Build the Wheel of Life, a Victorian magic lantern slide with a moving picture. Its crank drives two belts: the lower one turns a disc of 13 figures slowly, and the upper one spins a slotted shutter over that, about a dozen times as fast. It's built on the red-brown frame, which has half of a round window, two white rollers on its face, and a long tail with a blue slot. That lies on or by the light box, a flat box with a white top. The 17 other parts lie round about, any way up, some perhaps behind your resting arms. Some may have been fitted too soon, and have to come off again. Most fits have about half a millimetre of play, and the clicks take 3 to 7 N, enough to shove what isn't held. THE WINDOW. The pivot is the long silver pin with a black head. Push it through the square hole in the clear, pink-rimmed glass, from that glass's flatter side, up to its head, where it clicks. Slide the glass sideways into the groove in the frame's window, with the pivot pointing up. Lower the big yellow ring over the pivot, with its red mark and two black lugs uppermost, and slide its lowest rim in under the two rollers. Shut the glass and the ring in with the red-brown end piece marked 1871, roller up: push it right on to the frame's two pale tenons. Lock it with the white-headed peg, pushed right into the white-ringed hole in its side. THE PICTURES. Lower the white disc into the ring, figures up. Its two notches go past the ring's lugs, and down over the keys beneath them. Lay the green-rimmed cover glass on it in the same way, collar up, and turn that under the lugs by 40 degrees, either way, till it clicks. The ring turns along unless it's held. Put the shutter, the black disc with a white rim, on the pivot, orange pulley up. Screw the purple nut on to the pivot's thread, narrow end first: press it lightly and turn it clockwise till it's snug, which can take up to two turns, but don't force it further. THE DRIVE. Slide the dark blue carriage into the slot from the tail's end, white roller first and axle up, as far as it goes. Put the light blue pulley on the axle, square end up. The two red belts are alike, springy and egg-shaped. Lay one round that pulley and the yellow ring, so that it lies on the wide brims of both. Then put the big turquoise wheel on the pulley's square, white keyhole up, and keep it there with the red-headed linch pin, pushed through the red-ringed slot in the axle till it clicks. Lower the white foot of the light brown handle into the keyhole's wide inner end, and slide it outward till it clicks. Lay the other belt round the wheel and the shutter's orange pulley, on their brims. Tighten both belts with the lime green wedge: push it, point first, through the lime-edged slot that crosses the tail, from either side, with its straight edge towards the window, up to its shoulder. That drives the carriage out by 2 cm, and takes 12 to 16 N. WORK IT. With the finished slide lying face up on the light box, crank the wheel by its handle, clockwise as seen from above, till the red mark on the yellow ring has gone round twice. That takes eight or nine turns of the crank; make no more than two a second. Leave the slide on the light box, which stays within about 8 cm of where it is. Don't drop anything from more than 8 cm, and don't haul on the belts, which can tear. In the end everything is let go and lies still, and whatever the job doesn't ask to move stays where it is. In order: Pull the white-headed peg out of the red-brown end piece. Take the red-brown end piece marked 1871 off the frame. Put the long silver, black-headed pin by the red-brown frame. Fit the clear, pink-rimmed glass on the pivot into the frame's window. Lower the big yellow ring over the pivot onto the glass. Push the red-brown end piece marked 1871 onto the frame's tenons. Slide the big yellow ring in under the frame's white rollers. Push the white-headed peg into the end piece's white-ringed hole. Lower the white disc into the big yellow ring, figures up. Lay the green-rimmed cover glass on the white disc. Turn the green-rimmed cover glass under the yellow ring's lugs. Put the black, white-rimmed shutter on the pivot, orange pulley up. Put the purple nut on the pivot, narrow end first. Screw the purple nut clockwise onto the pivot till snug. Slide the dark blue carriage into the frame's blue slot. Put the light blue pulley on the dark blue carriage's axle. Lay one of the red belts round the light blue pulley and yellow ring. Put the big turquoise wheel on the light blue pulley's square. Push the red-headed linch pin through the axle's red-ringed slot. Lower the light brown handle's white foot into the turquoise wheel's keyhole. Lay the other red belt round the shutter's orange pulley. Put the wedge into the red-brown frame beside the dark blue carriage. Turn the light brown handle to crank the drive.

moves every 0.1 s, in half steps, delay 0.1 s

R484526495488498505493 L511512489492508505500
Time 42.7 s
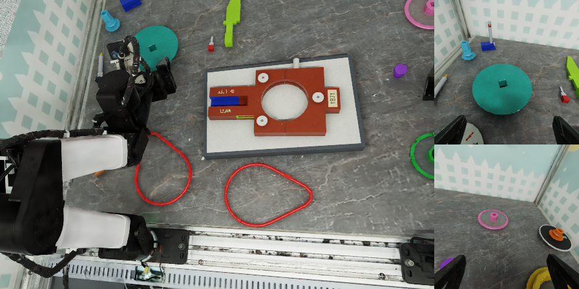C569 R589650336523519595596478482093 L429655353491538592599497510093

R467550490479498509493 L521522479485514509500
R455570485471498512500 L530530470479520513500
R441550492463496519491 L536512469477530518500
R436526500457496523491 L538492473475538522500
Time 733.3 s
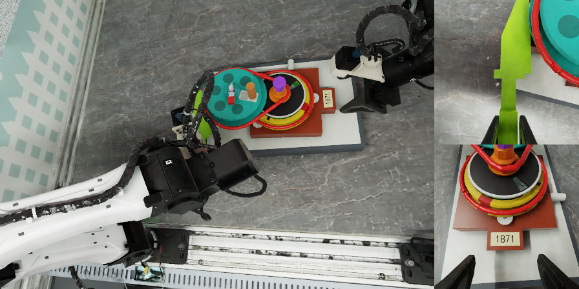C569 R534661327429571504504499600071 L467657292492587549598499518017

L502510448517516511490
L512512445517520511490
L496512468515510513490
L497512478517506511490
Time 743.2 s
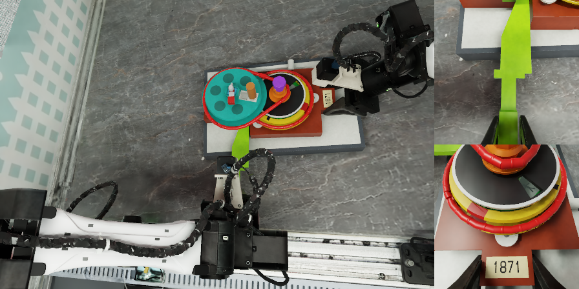C569 R527669327430571503504500600050 L479668280500579561600503496017

L505496508
L507496510
L507496512
L509496511
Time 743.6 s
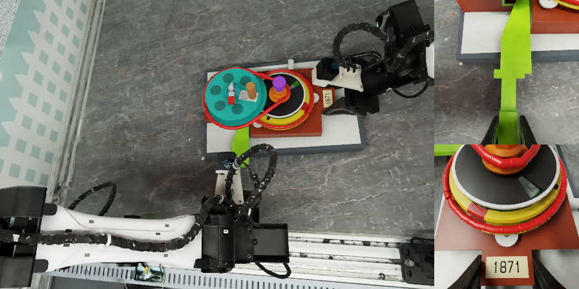C569 R527669327430571503505500600050 L479668282499579561600504496017

L509496513
L509494515
L509494515
R500498494 L509494517
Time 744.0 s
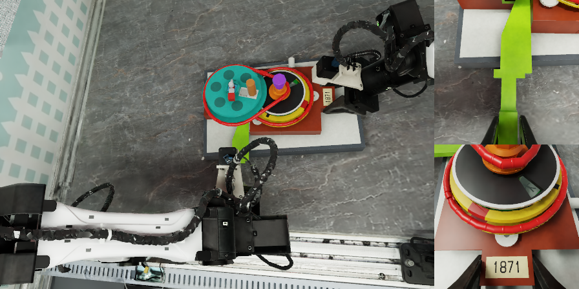C569 R527669328430571505506500600050 L479668284499580560600505496017

R499498492 L500500500500500500490
R497498492502494502490 L500500500
R497498490502494502490
R497498492
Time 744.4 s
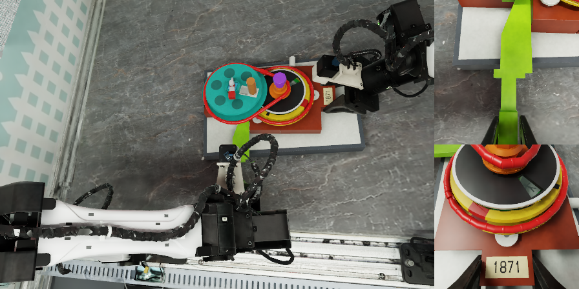C569 R527669328430571505507500600050 L479668284499580559600505496017

R497498492 L498498500500502498490
R497498492 L494496498498506496490
R497498492 L492494499496508494490
R497498492 L492494499496506496490
R497498492 L496496498498504496490
R497500492
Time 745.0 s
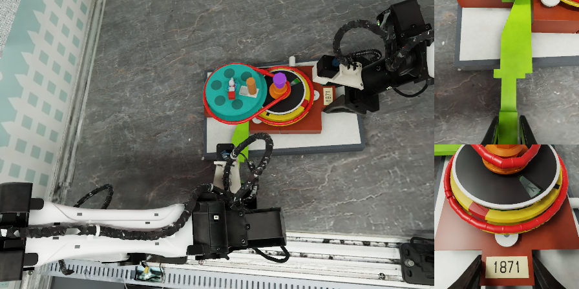C569 R527669328430571505506499600050 L479668284501581558600503494017

R497500492
R498500494
R498500494
R498500494
